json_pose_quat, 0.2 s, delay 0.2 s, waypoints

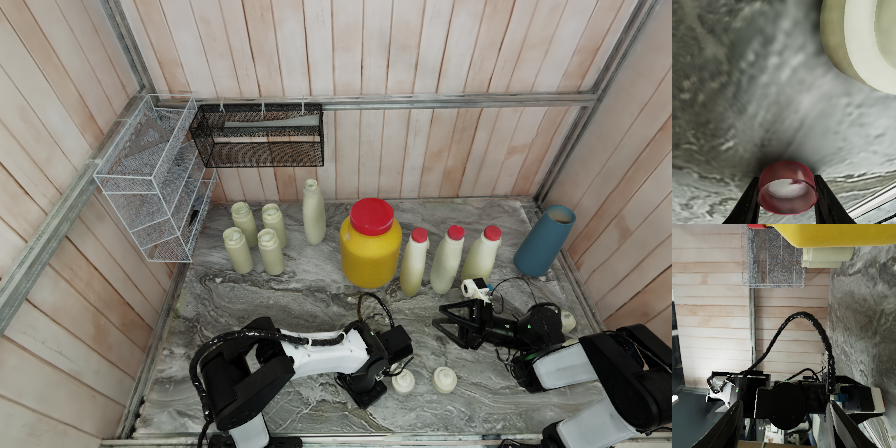R 238 -90 180, 22 97 7, 1 7 -100, 62. L 128 84 19, -2 3 -100, -78 -62 0, 38. Camera -139 101 911, 66 4 -75, 3 -100 -3
{"right": {"position": [0.238, -0.090, 0.180], "rotation": [0.726, -0.679, 0.078, -0.079], "gripper": 0.062}, "left": {"position": [0.128, 0.084, 0.019], "rotation": [0.007, -0.900, 0.435, 0.017], "gripper": 0.038}}

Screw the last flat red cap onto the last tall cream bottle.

{"right": {"position": [0.229, -0.083, 0.179], "rotation": [0.726, -0.681, 0.065, -0.066]}, "left": {"position": [0.136, 0.054, 0.090], "rotation": [-0.110, -0.894, 0.432, -0.050], "gripper": 0.000}}
